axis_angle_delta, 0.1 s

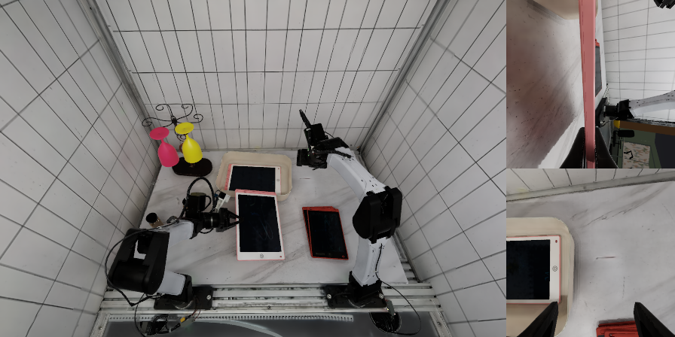R 481 -187 200, 51 -2 -86, -10 -99 -4, 71. L 248 107 119, 12 -94 -31, -10 -32 94, 5. Camera -119 51 892, 63 0 -77, -1 -100 -1

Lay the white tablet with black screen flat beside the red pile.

right rotation: 0.55 -0.61 -0.58 0.1; gripper: 7.1
left position: -2.3 -0.1 -5.0; rotation: -0.14 0.84 -0.52 8.4; gripper: 0.0
